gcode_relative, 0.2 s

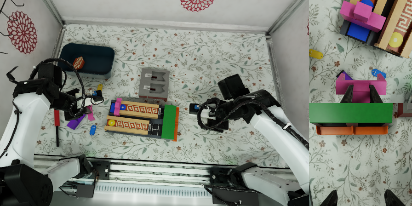R 211 -164 131, 3 33 -95, 100 -7 1, 67. L 224 297 131, 11 -31 -94, -95 -30 -2, 21. Camera 25 37 800, 34 0 -94, 5 -100 2

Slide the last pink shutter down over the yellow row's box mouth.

T1 G91 G1 X0.4 Y0.0 Z0.4 A0.0 B0.0 C0.0 S66.0
T2 G91 G1 X-7.2 Y-15.0 Z5.1 A-0.1 B0.0 C-5.3 S5.6
